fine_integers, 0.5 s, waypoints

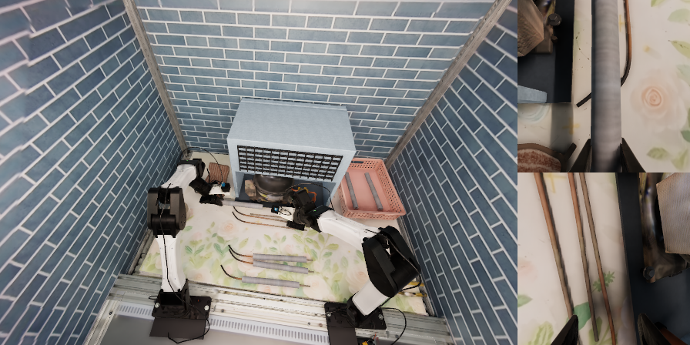R 351 -99 76, 46 22 -86, 88 -23 41, 51. L 405 223 84, -9 -57 -82, -99 11 3, 21. Camera -92 29 906, 64 3 -77, 4 -100 0
35078,-9896,7631,22340,18651,7719,5130,40475,22340,8363,17562,-19382,5238,2060

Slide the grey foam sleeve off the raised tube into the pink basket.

37407,-3298,9250,19441,17705,8625,5232,39699,19474,9789,17551,-19301,5538,1374
